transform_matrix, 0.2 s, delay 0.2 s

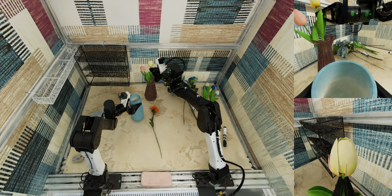R 596 24 294, 65 76 -3, 75 -65 -7, 5. L 423 126 189, 57 -82 0, -82 -57 2, 77. Camera -115 65 884, 62 -1 -78, -2 -100 0
right matrix: 0.074 0.753 0.654 0.596 -0.020 -0.655 0.755 0.024 0.997 -0.070 -0.033 0.294; gripper: 0.005
left matrix: 0.011 -0.823 0.568 0.423 0.011 -0.568 -0.823 0.126 1.000 0.015 0.003 0.189; gripper: 0.077

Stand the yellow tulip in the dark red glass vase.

right matrix: 0.119 0.740 0.662 0.605 0.025 -0.668 0.743 0.027 0.993 -0.071 -0.098 0.270; gripper: 0.000
left matrix: 0.010 -0.823 0.568 0.422 0.010 -0.568 -0.823 0.126 1.000 0.014 0.003 0.189; gripper: 0.035
